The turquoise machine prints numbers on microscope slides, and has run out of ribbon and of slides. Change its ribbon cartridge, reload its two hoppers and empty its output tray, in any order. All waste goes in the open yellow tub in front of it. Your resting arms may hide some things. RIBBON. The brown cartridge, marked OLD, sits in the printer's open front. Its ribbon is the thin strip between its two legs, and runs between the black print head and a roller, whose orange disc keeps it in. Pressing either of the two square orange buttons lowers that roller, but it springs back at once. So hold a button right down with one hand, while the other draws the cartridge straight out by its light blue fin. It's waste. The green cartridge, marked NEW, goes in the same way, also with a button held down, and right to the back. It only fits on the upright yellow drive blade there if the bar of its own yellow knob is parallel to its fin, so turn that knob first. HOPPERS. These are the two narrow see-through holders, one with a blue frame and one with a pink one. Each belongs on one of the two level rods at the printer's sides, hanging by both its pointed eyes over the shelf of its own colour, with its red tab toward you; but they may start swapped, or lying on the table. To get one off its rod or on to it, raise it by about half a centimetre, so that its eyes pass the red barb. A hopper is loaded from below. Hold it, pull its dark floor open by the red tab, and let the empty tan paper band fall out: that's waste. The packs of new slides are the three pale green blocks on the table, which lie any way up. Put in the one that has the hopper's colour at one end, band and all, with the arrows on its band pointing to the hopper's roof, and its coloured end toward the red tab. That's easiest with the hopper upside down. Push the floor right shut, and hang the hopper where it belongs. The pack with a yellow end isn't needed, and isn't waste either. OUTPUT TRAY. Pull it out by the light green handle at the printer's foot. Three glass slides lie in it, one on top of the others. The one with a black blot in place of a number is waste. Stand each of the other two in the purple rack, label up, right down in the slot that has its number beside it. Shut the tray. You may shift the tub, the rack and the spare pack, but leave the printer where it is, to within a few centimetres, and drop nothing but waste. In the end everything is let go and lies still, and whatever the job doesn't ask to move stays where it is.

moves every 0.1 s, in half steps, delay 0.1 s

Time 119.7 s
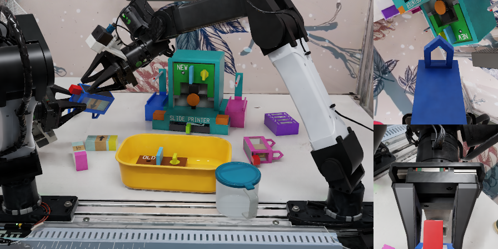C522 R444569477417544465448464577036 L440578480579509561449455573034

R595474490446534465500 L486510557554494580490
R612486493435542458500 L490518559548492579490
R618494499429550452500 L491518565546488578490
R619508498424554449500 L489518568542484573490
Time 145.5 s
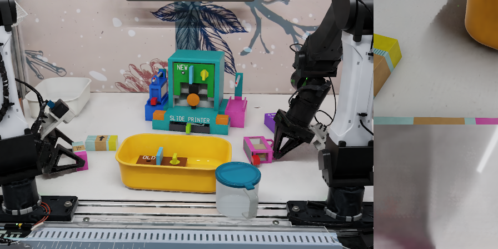C522 R551612478461592496508499400005 L438611476586542529533498406076

L500500500499500502490
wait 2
R503470495498498496496 L501470494493502500490
R505440489496496495496 L505440489485502498490
R509428501505494491496 L502424489484502500490
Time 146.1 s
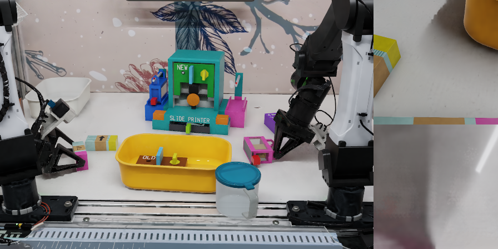C522 R551611478461592494509498400005 L438610475586543528532498405076

R512428515516492489496 L497422493483500501490
R514448523530482481496 L492446486469498505490
R515466526537472474496 L488466478457496509490
R514468534551460463496 L480480479442496518490
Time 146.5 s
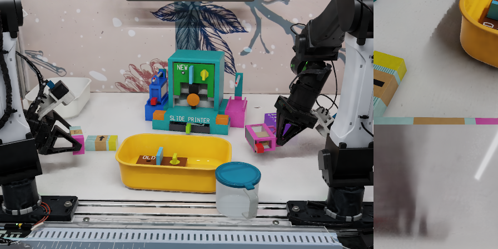C522 R552603479467594498514503401005 L437601475584548526532495405076

R516464547561452458496 L472486481434496528490
R516456559571448450496 L463486487430494537490
R520452564576446445496 L456484487428490545490
R522444567580450439496 L449486488426484551490
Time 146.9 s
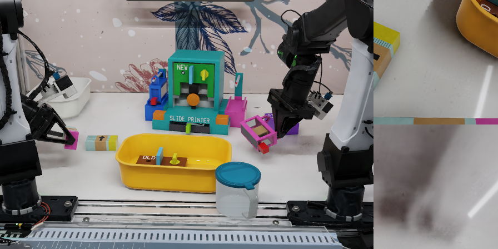C522 R552600482483597515542521411005 L432599475575565511535476410076

R524434576584454436496 L444486489427478558490
R521428576584460432496 L434490490427468566490
R520422578585466430496 L426492490428462571490
R519428573581474430496 L419496490435454580490
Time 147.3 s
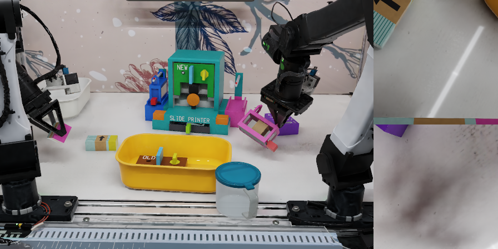C522 R553595487503590544572529437005 L425597476553584494551462423076

R519430568578480433496 L414498492439452585490
R517432560574486437496 L415500493447454590490
R515430552572490441496 L415502497454456591490
R513430543566496446496 L425508496463464587490
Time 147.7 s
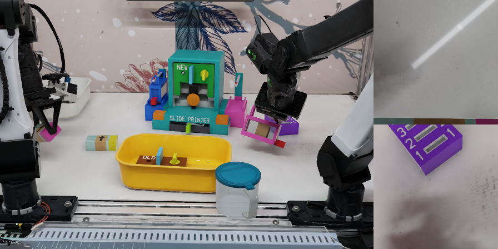C522 R554594491519572567590514459005 L416598477522595476577469445076

R513432536561500453496 L431514493469470582490
R506432532557504472496 L445512502480478563490
R499434528553506486496 L455508512490486548490
R499454525545508499496 L463514515498492534490
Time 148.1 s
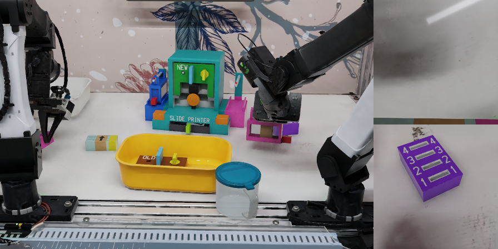C522 R555593493528553580595498469005 L410602476496593463590488459076

R500476523536510506496 L470526514501496524490
R506496518527510505496 L475528506498498518490
R506504513521510504496 L480530495493500515490
R503486514522510506496 L481518493493500512490
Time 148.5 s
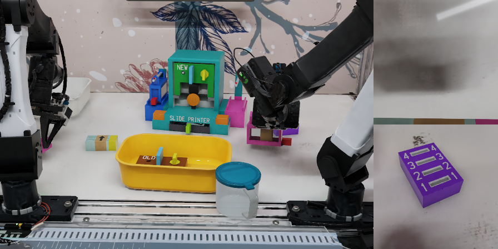C522 R555596494529547583595495469005 L408606478490593463592495462076

R501470517523510509496 L482508496494502510490
R498460518524508510496 L480500497495502511490
R500462516523508509496 L482498496495502511490
R501462514523508509496 L482498496494502510490
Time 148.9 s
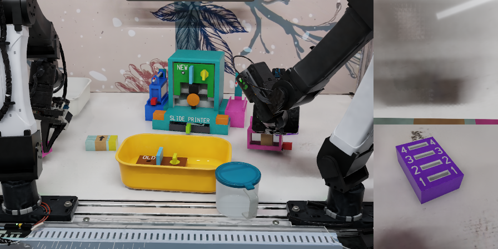C522 R555598494530546584595495469005 L408608478490592463592495462076

R502464513521508508496 L483498494494502510490
R503468511518508509496 L484498495495502509490
R502474508515506507496 L489496495496502507490
R499482506510504506496 L493494496
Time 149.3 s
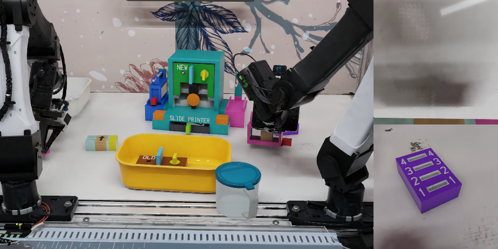C522 R555596495531542585594498467005 L407609478486591462592498461076

R498490503507502504496 L495496497
L499496497
hold
hold
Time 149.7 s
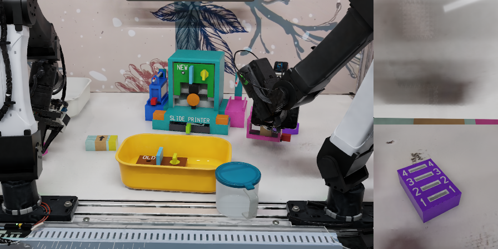C522 R555594496532539587594501465005 L406608477484591461592499461076

hold
hold
hold
hold
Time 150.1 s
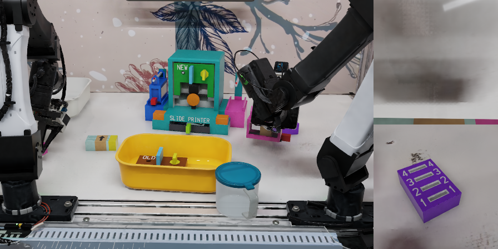C522 R555594496532539587594501465005 L406608477484591461592499461076

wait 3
R501510498 L502508501
R501520498 L502518501
R500526500 L502526501
R496528502 L501532503
R495524504 L500530500
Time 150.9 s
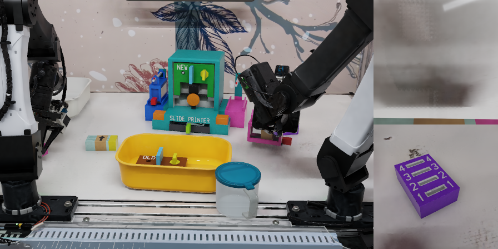C522 R556596495532539586594500465005 L406609477484590460592499461076

R495518504 L502528497
R494514506 L502524497
R494514506 L502524497
R495512504 L502520497
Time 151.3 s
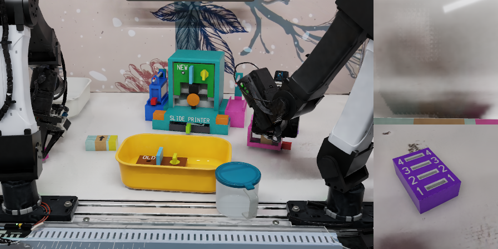C522 R556599495532539586594501465005 L406612478484591461592499461076

R496508502 L500516496
R498504503 L500512496
R496504502 L501512494
R499506502 L501512494
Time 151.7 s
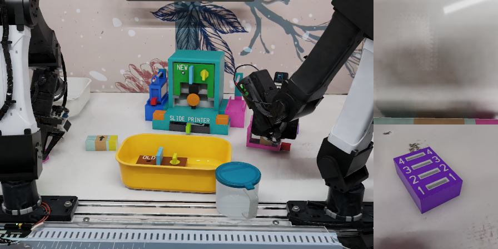C522 R556599495532539587594501465005 L406613478484591461592499461076

R499506502 L501510494
R499506502 L502508497
R499504502 L501506498
L503504499
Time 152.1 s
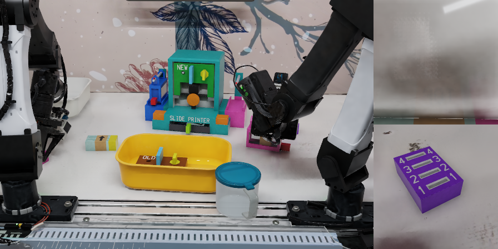C522 R556600496532539587594501465005 L406613477484591461592499461076

L500504500
L500504500
R500500500497498501540 L501504498501500498520
R500500500497498501540 L503504499501500498520
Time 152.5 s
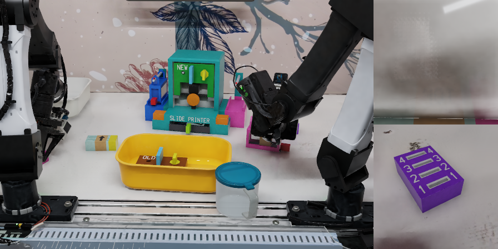C522 R555600496531539587594501465011 L406614477484591461592499461078

R498500499497498501540 L502502501501500498515
R498500499498500499516 L502498508
R500500500498500499508 L500498507
L500496507
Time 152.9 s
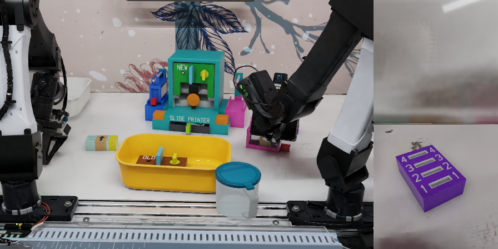C522 R555600496531539587594502466058 L406614476484590460592499461094

L500496507
L500496507
L500496504
hold
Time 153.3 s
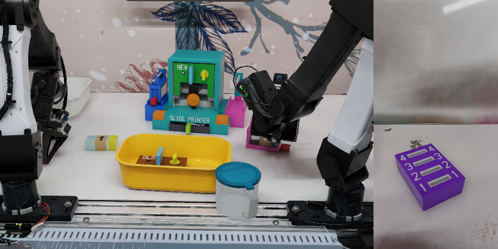C522 R555600495531540587594501466058 L406614477484591461592499461094

R503496472494506499500 L508470498494498499500
R509496442490512496500 L515442495488496500500
R489480430490500494500 L515428514496498500500
R473472429488490488500 L515430526500500500500
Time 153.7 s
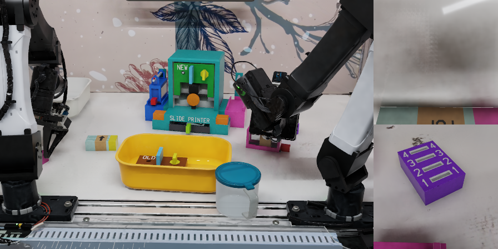C522 R553598492530542586594502467058 L406610479485591461592499461094

R487496445473480474500 L511452513
R505520461460476462500 L507472500
R523546470443468448500 L505488484494498501500
R519554472431456444500 L505492484494498501500
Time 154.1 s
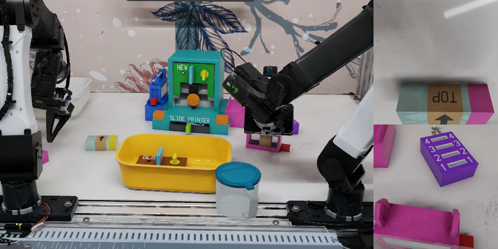C522 R548596485523549584597492478058 L407604484485592463592499461094

R512546477425444450500 L503494488
R507544476421436454500 L504494490
R508540479419428464500 L502496492
R505538480417420475500 L501496494
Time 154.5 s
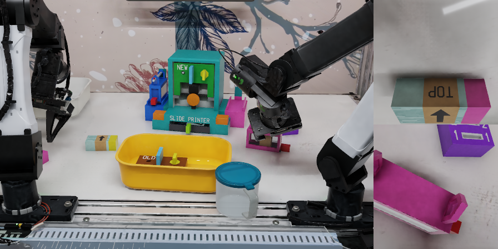C522 R552600484520570569595468505058 L408603483485591461592499461094

R506536483420414489500 L500496496
R500532481423406502500 L499498497
R496524483438402521500
R492514486449398537500
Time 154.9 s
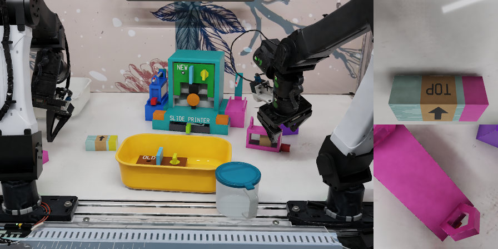C522 R557602485505589544585473545058 L408603482485591461592499462094

R490506489469400554500
R485496493484402565500
R482488496503410575500
R479478499520418583500
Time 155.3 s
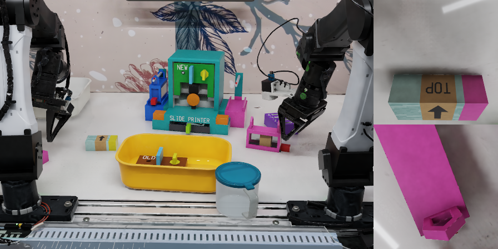C522 R562602488472593526566499575058 L408603482485591461592499462094

R482478498532434585500
R488478497540448588500
R488478497542464580500
R488476500544476574500
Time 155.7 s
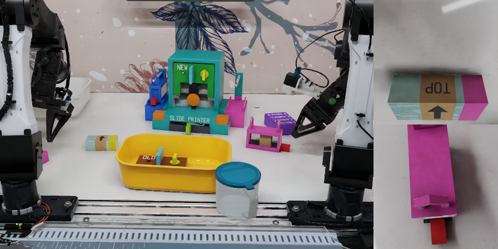C522 R566602490436573524543508590058 L408603482485591461592499462094

R488476500538486556500
R492480502529492544500
R488482500519496530500
R486484496509498524500
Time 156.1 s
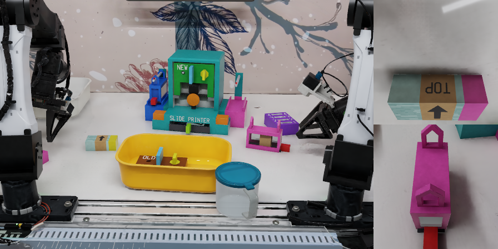C522 R568602491421553530535500594058 L408603482485591461592499462094

R484486492502500520500
R485490491497500517500
R486492489494502517500
R486494489492502516500
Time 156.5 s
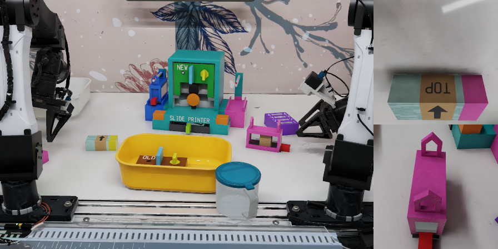C522 R568600492419549531533495594058 L408603482485591461592499462094

R487496490492502514500
R492500490494502510500
R494500491496500507500
R497502493
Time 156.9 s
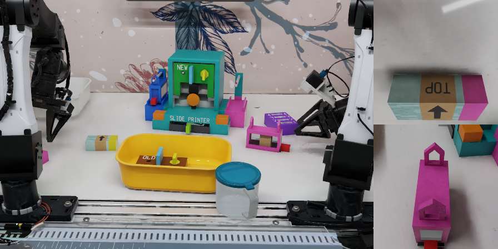C522 R566600492416545531534499594058 L408603482485591461592499462094

R496504495
R498504496
hold
hold
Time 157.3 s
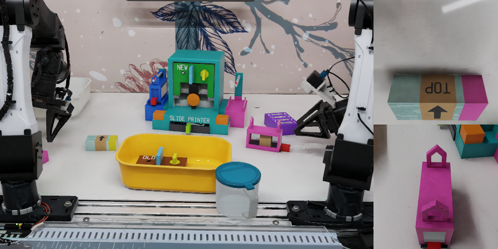C522 R566600491415544530534501594058 L408603482485591461592499462094

hold
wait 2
R486512508
R469524516501502498500
R473522517
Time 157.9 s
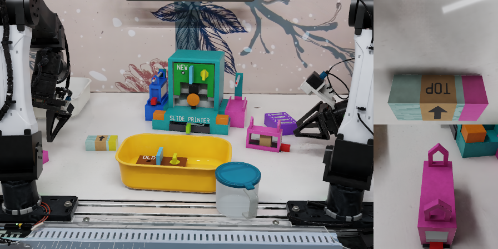C522 R565601490415544530534502594058 L408603482485591461592499462094

R486508519
R494504534508508498500
R484510537508508498500
R475516534507506497500
